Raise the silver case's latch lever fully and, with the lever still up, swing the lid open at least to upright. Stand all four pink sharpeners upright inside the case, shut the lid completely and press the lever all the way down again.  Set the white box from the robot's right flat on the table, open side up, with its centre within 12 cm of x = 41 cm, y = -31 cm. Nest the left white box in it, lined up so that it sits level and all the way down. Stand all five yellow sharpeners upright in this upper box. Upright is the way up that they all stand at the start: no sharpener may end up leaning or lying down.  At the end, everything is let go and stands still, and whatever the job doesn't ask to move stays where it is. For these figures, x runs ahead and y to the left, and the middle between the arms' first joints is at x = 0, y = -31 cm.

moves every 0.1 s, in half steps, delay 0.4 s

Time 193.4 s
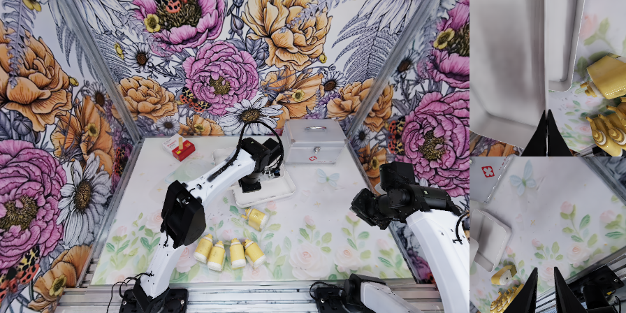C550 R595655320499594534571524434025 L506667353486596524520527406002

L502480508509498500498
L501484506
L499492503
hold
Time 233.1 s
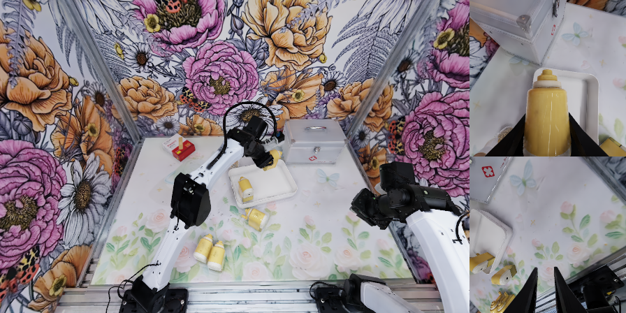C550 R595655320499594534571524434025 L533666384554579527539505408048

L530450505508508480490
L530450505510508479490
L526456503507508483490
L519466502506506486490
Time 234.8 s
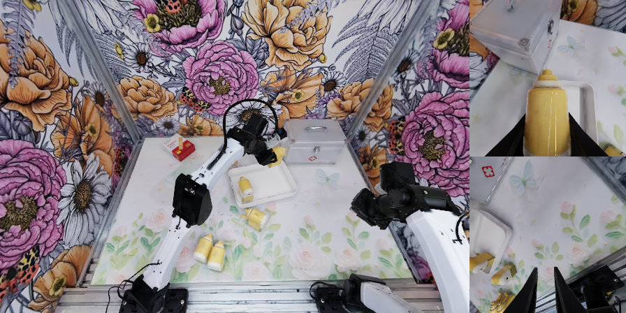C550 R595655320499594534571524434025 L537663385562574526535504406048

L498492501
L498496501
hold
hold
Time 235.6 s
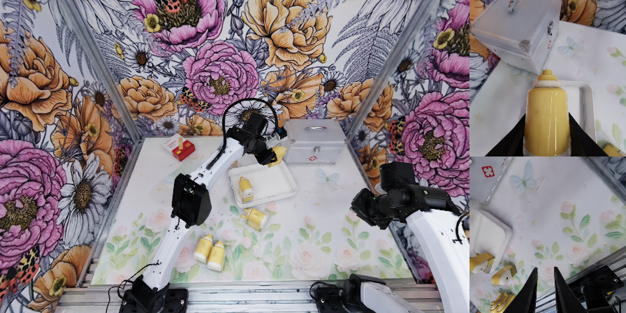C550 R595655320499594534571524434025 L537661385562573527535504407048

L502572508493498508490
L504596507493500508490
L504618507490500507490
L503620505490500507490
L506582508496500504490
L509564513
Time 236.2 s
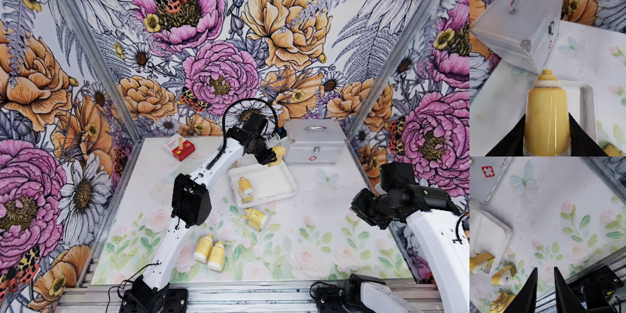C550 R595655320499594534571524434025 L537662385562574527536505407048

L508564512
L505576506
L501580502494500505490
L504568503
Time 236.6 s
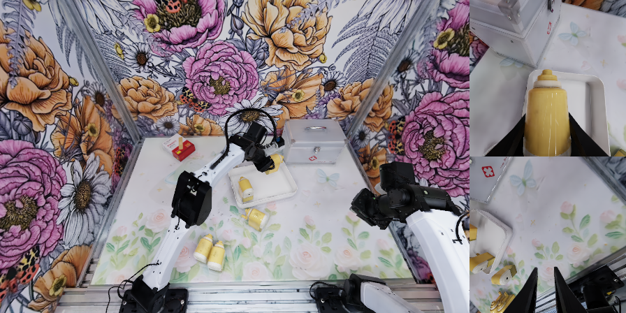C550 R595655320499594534571524434025 L537673385560576525536502407048

L504564504
L504568503
L502574499494500505490
L499576498494500505490
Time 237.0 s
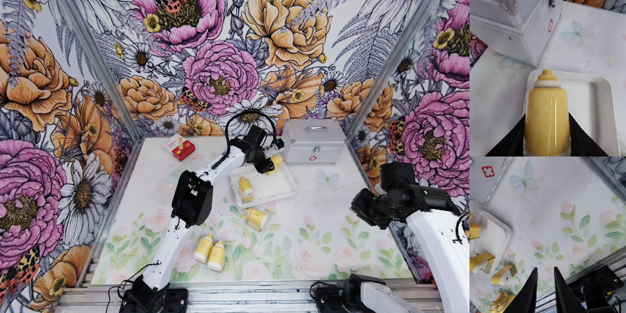C550 R595655320499594534571524434025 L537677386560576525536503407048

L500568500494500505490
L502558499494500505490
L503550501496500504490
L503550501496500504490
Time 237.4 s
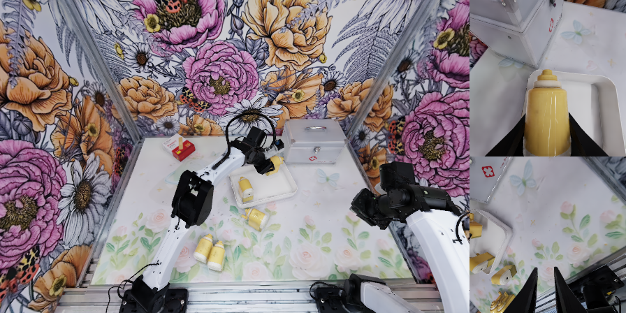C550 R595655320499594534571524434025 L537679386561575526536503407048

L502550499494500505490
L501552497494500505490
L501550497494500505490
L501540497495500503490
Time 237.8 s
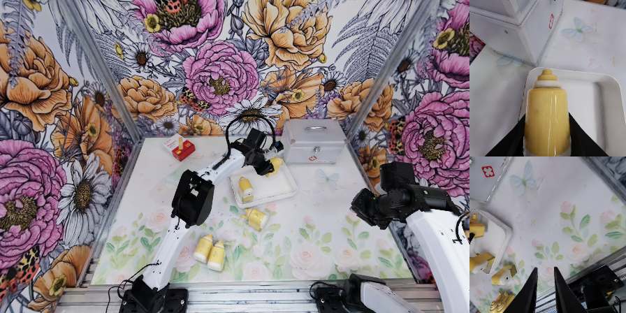C550 R595655320499594534571524434025 L537681386561575526536504407048

L501522497
L501504497
L500504496
L500506496
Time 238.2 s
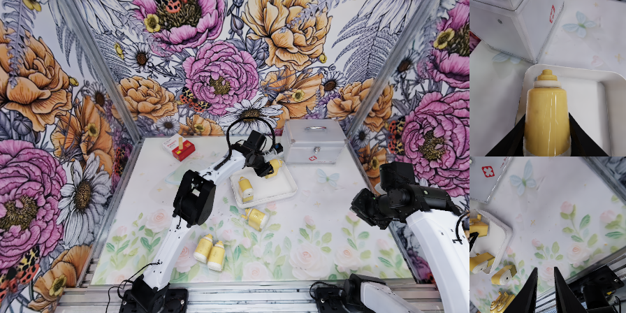C550 R595655320499594534571524434025 L537684386560576526536503407048

L499504494
L499506494
L499506494496502502514
L497506495496500502510
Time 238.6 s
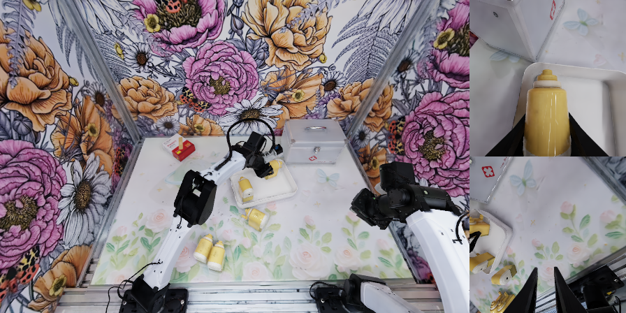C550 R595655320499594534571524434025 L537686387560576525536503407048

L497504495496500502507
L499504494
L499504494
L498502496
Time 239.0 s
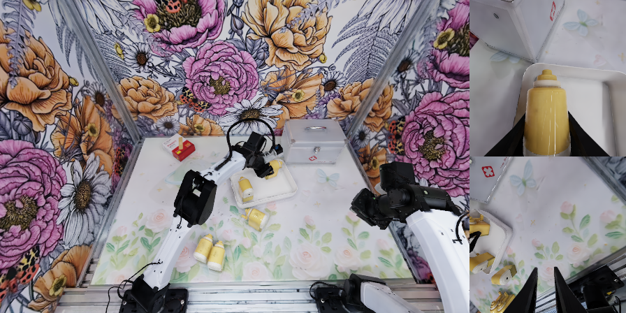C550 R595655320499594534571524434025 L538686387560576526536503407054

hold
hold
hold
hold
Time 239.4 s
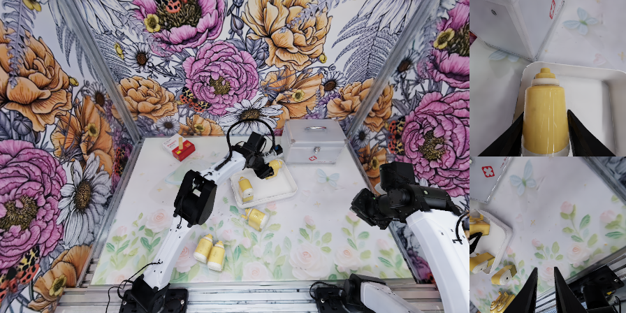C550 R595655320499594534571524434025 L537687386560576525536502407057

hold
hold
hold
hold
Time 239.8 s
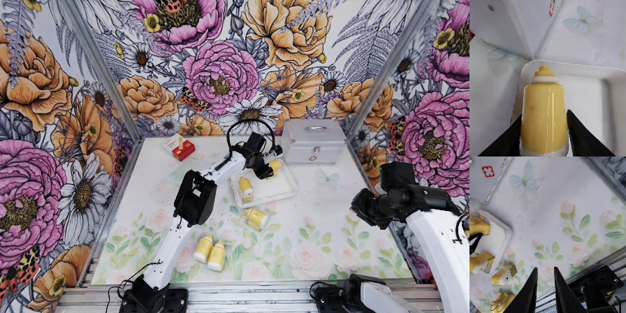C550 R595655320499594534571524434025 L537687386559577524536502407057

hold
L500450500
L499402498
L490382485
L482390469498498501500
L462432436494488505500
L453438423496480502500
L459438440502480499500
L475424454513478494500
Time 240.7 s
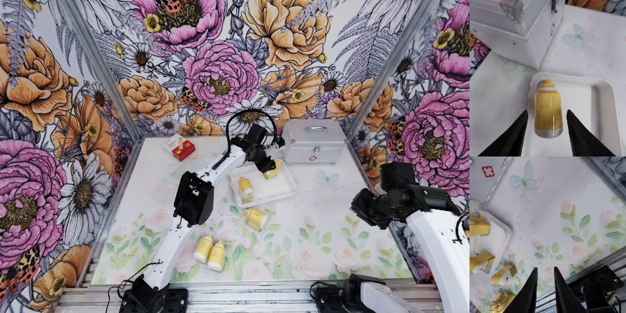C550 R595655320499594534571524434025 L538675387560575526536503407057

L478430460517476494500
L462454443510474497500
L458456438508472498500
L458452443508472498500
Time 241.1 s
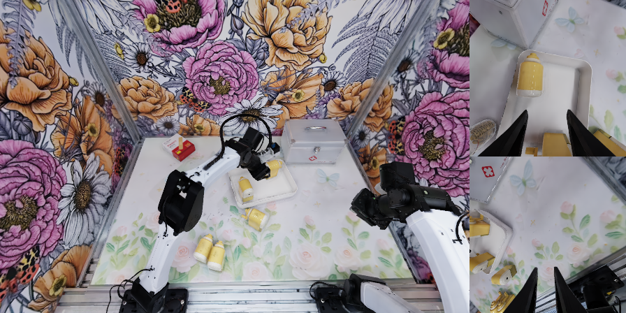C550 R595655320499594534571524434025 L530673374555581523542497409057

L457452445510470497500
L458454443508470498500
L454460440506470499500
L454464440506470499500
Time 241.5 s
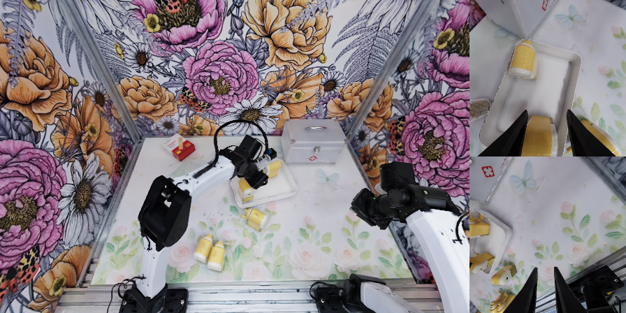C550 R595655320499594534571524434025 L524671363550582527551497414057

L449470438505470502500
L446476437504470504500
L445480436503470505500
L452484453503476505500
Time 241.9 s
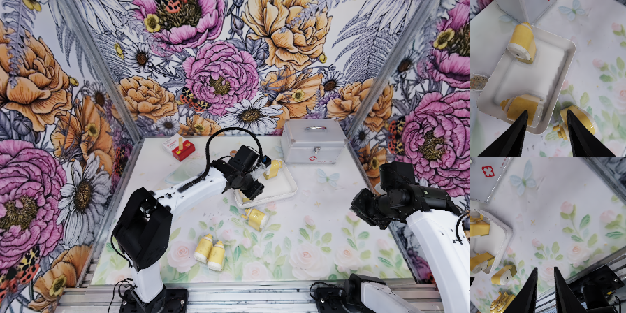C550 R595655320499594534571524434025 L517668351545583531560497420057

L448486450503474505500
L445488445503472505500
L437488428503470505500
L452484448505474502500
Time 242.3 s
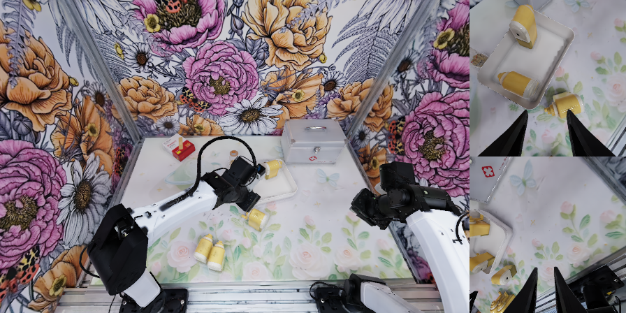C550 R595655320499594534571524434025 L511667340540585535568498427057

L449484452507472501500
L445488449506470504500
L437494436504468504500
L434490430506468504500
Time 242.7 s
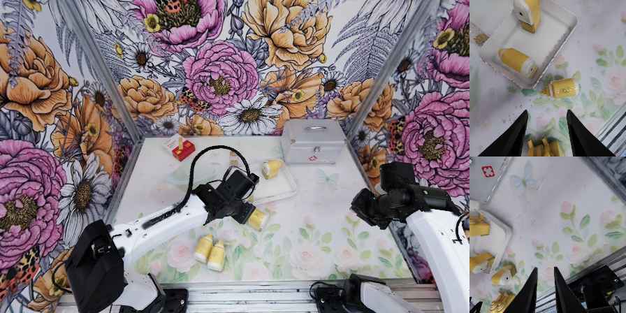C550 R595655320499594534571524434025 L505666329535586537575499434057

L428490433507464505500
L428492436507464505500
L425494435507462505500
L421496436508462507500
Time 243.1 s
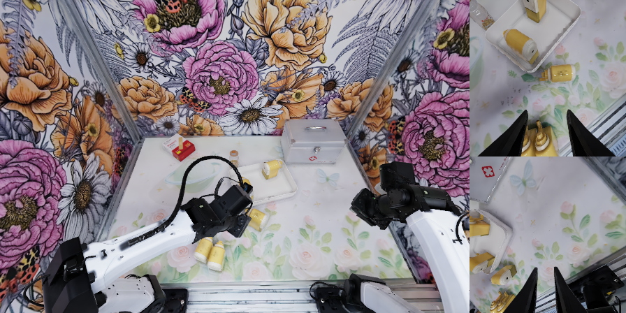C550 R595655320499594534571524434025 L499665319531586541581499441057

L420496437508462507500
L419502440508460507500
L421506445509460504500
L426508454509462504500
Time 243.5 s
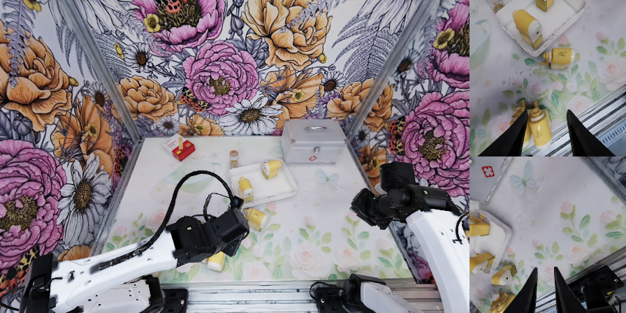C550 R595655320499594534571524434025 L493663306526586545587500450057

L441520480511466504500
L453526501513472503500
L464530513512480501500
L474524515513486500500
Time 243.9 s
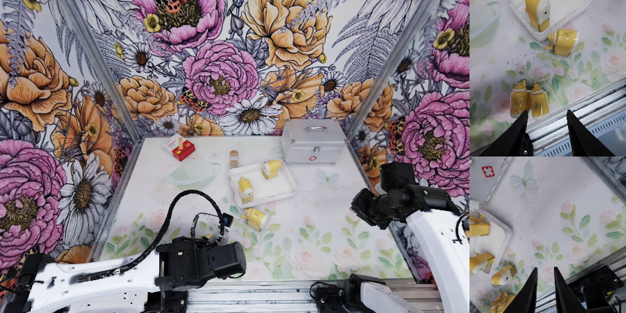C550 R595655320499594534571524434025 L487664293520586547591501459057

L485516514512490496500
L491512513512494496500
L491510513512494496500
L491510513513496498500
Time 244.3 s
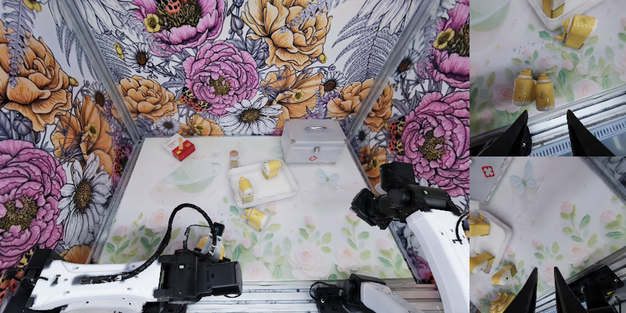C550 R595655320499594534571524434025 L482669290514586549595502469057

L490512512513496498500
L490506512513496498500
L488502513511496499500
L487496515512496501500
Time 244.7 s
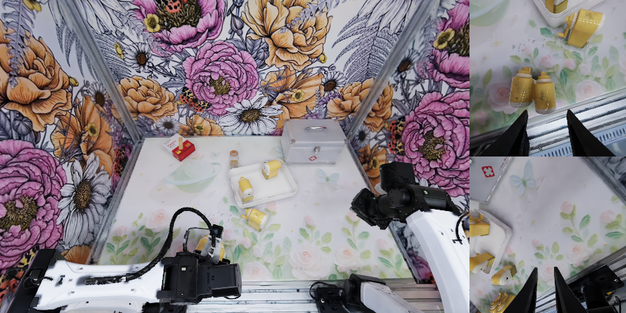C550 R595655320499594534571524434025 L481672290514586549596501471057

L487496515512496501500
L485496514512496501500
L485496514513496503500
L487496513510498502500
